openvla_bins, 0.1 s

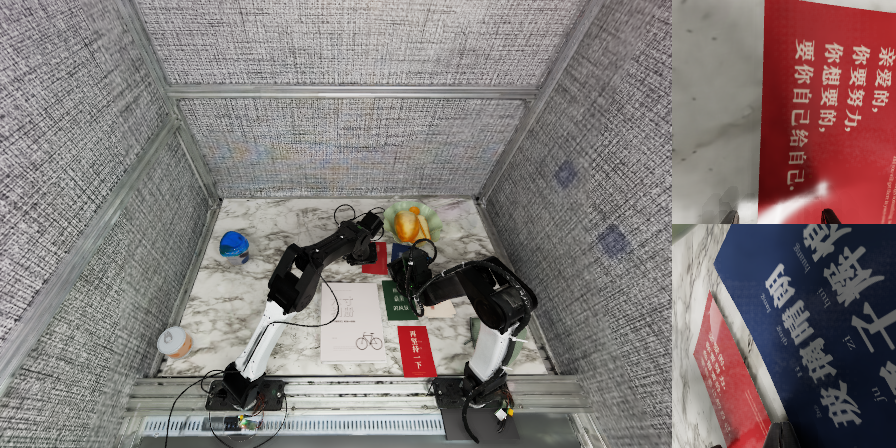R 197 153 1014, -32 -15 94, 40 87 28, 0. L 102 134 1016, 21 44 88, 98 -13 -16, 40. Camera 889, 0 -64 -77

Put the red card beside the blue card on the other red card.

128 128 128 128 128 128 0 128 128 128 128 128 128 110
